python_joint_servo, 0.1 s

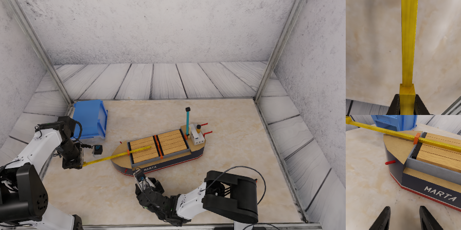R joints 76 104 38 35 35 16, 196 77 62, 73 53 -43, 61 -79 6, 43. L joints 8 89 67 -68 -1 81, 264 345 103, 0 2 -100, -96 -28 -1, 16. Camera -136 -49 865, 66 -1 -75, -2 -100 -1
right.servo_j([1.333, 1.821, 0.659, 0.609, 0.617, 0.272])
right.gripper.move(0.043)
left.servo_j([0.135, 1.557, 1.171, -1.184, -0.012, 1.418])
left.gripper.move(0.016)

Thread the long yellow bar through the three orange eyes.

left.servo_j([0.066, 1.580, 1.199, -1.199, -0.011, 1.330])
left.gripper.move(0.000)
